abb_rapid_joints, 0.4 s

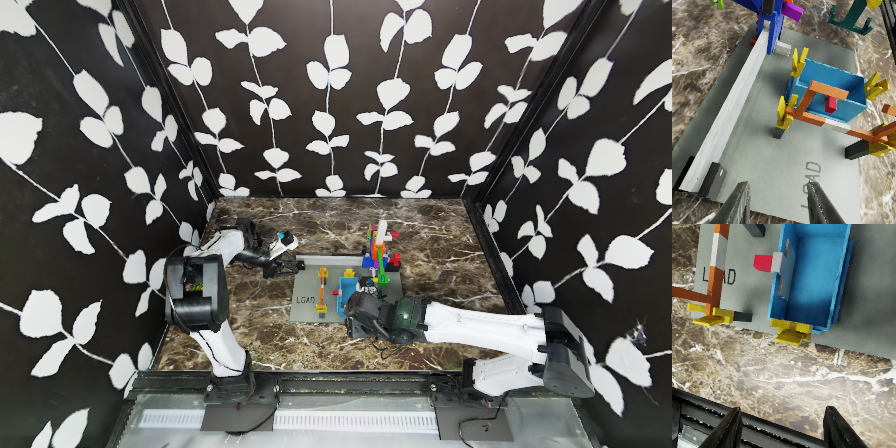R joints 71 81 57 -40 12 61, 142 -3 130, 33 34 -88, 16 -94 -30, 51. L joints 4 102 68 -58 55 77, 315 191 129, 5 -82 -57, -95 -21 22, 36. Camera -124 59 883, 63 0 -77, 1 -100 1
T_ROB_R: MoveAbsJ [71.3,81.3,57.0,-39.8,11.6,61.1], vmax, fine, tool0;
T_ROB_R: g_MoveTo 51.0;
T_ROB_L: MoveAbsJ [4.4,102.4,67.6,-57.5,54.5,76.8], vmax, fine, tool0;
T_ROB_L: g_MoveTo 36.3;

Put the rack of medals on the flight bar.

T_ROB_R: g_MoveTo 51.5;
T_ROB_L: MoveAbsJ [5.0,97.0,64.9,-54.3,35.1,50.7], vmax, fine, tool0;
T_ROB_L: g_MoveTo 37.4;
